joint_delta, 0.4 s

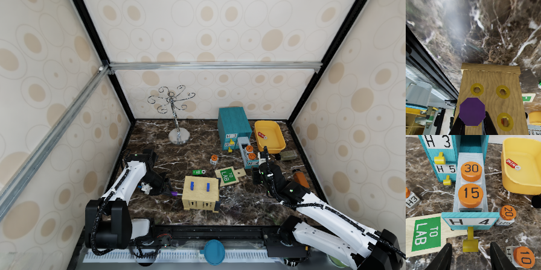R joints 38 51 32 -22 26 20, 263 -196 160, 80 7 -59, 9 -100 1, 42. L joints -2 74 50 -74 31 -85, 161 217 119, -13 -51 -85, 99 -9 -10, 17. Camera -137 68 883, 65 0 -76, 0 -100 1

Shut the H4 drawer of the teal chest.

R437599486659424449499 L500500500500500500483
